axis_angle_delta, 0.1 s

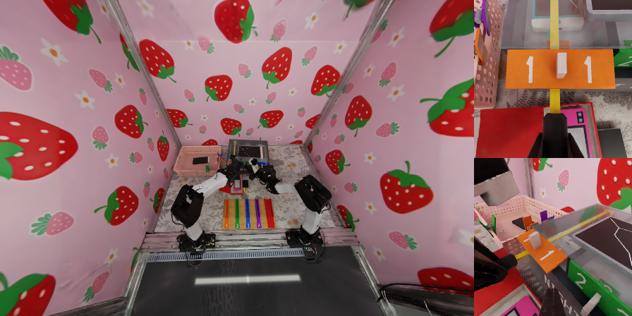R 409 7 147, 68 72 -16, 73 -69 0, 0. L 388 101 123, 66 -5 -75, -8 -100 -1, 20. Camera -119 87 893, 63 -2 -77, -3 -100 0

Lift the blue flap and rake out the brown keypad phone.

right position: 0.1 -0.2 0.0; rotation: -0.06 -0.13 -0.99 0.4
left position: 0.5 -0.4 0.0; rotation: -0.22 -0.97 0.10 0.7; gripper: 0.0
